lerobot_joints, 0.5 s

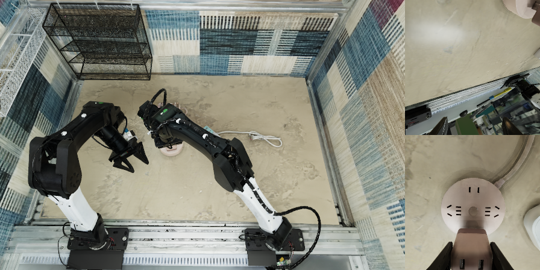R joints 51 137 130 -72 9 35, 342 74 88, 21 4 -98, 25 -97 1, 39. L joints -7 105 76 -85 36 -11, 231 175 117, -42 -54 -73, 31 -84 44, 60. Camera -94 -49 938, 48 0 -88, 0 -100 1
{"right_j1.pos": 51.3, "right_j2.pos": 137.0, "right_j3.pos": 129.8, "right_j4.pos": -71.9, "right_j5.pos": 8.7, "right_j6.pos": 35.1, "right_grip.pos": 43, "left_j1.pos": -7.0, "left_j2.pos": 105.4, "left_j3.pos": 75.7, "left_j4.pos": -85.1, "left_j5.pos": 36.1, "left_j6.pos": -10.6, "left_grip.pos": 66}

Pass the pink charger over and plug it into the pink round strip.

{"right_j1.pos": 51.3, "right_j2.pos": 138.9, "right_j3.pos": 128.3, "right_j4.pos": -71.1, "right_j5.pos": 8.9, "right_j6.pos": 34.5, "right_grip.pos": 0, "left_j1.pos": -7.0, "left_j2.pos": 105.4, "left_j3.pos": 75.7, "left_j4.pos": -85.1, "left_j5.pos": 36.1, "left_j6.pos": -10.6, "left_grip.pos": 66}
